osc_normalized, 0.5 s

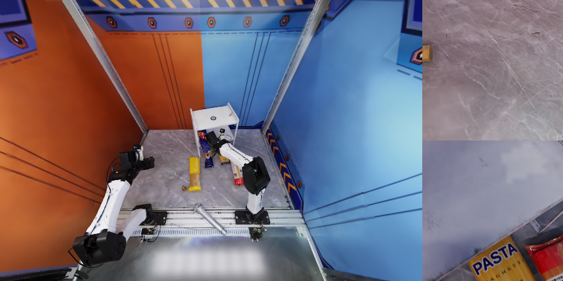R 437 -137 179, 70 -25 -67, -32 -95 1, 0. L 284 345 211, 72 10 -69, 14 -99 0, 87. Camera -127 -67 890, 65 0 -76, -1 -100 -1

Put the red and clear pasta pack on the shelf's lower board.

[-0.119, 0.046, 0.203, -0.043, -0.125, 0.007, -0.24, 0.000, 0.000, 0.000, 0.000, 0.000, 0.000, -0.80]
